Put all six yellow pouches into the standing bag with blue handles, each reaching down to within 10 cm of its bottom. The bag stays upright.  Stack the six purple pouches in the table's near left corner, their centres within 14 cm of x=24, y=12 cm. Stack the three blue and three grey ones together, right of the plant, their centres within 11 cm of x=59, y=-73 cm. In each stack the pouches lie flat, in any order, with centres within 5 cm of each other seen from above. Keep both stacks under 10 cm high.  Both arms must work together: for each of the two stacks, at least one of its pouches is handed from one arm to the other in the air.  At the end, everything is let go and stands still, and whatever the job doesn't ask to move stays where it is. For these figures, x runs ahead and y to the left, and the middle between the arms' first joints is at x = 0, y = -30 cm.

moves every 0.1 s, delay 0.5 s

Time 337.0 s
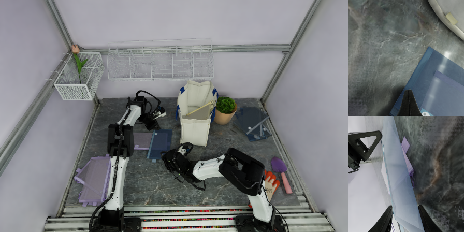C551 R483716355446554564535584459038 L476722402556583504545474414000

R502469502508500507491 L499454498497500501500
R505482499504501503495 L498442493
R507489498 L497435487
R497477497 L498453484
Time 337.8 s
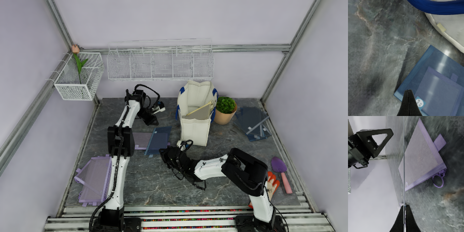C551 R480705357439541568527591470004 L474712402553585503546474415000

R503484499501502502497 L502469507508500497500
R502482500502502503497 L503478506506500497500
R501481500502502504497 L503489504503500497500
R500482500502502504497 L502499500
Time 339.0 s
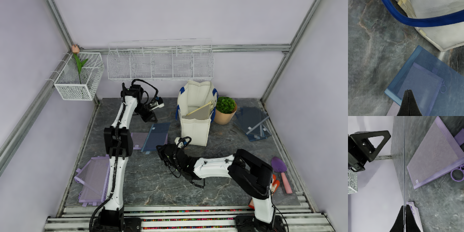C551 R477696357440539570526592471003 L473700399555584503545474415000

R500502500
R500502500
R500502500
R500502500
R500502500
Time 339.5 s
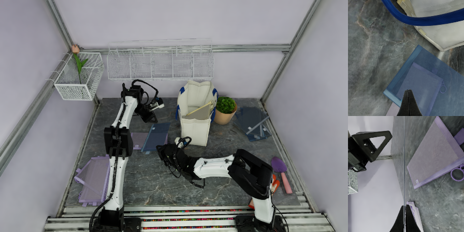C551 R477696357440539570526592470003 L473701399555584502545473415000

R500502500
R500502500
R500502500
R500502500
R500502500
R499496474503496504497
R498491448506492509497
R500471433511487514497
R498442436516485520497
R507413460521488524497
R515401475523491524497
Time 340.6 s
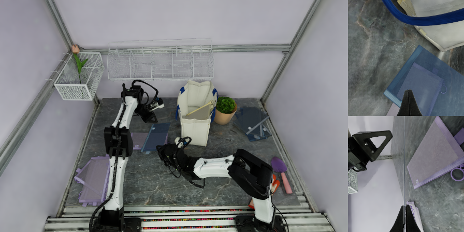C551 R477696356440539570526592470003 L473701399555584502545473415000

R529405493522495519497
R539415503520498514497
R550430514516502509497
R557443522513505506497
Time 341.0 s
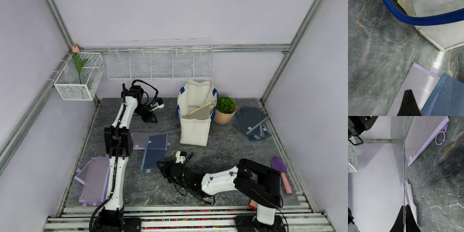C551 R478695334428532562524595479003 L473701399555584502545473415000

R561459525510507503497
R562472526507507500497
R563485527504508498497
R563491528502508497497
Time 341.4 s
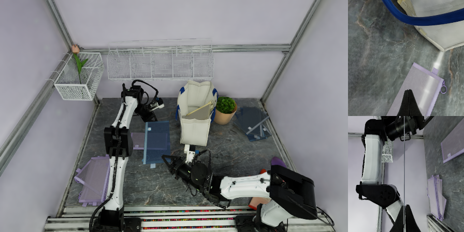C551 R488668332422504563504600499003 L473701399555584502545473415000

R564498527501509497497
R564503526500509497497
R564508524498509497497 L496501498497497497540
R564510523497508498497 L492503494494495493540
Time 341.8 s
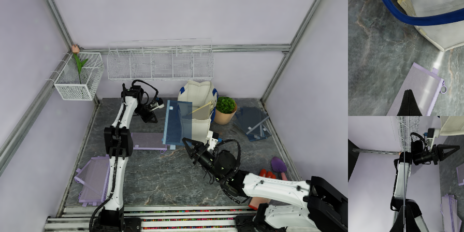C551 R510651342431490572496599510004 L473701399555584502545473415000

R564512520496508499497 L485506490489490486528
R564515519495508499497 L480505488486486481500
R562518517494508499497 L479504488485483477500
R561519517493507499497 L481502488485482475500
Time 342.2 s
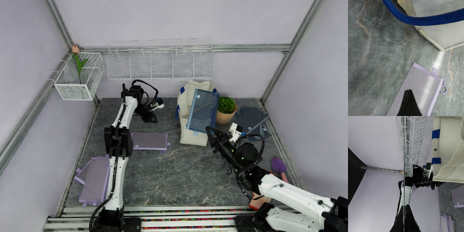C551 R535648353445488582498599513003 L473701399555584502545473415007

R560524518491507499497 L484501487485482475500
R559530520488507498497 L485500487485482475500
R555535524486505498497 L482497488485480476500
R553533527486504498497 L478494487484479477500
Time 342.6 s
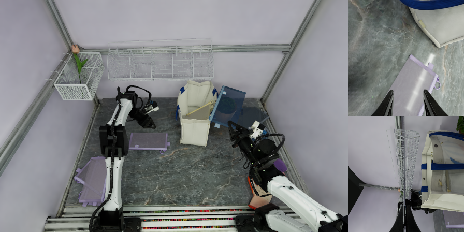C551 R561651362460492591501600510003 L467706394563577497549457425041

R549533532487503497497 L471489488483477481500
R546535534488502496497 L466486488483476484500
R540540538488500496497 L461487488481476490500
R537544541488499496497 L457491488479476494500
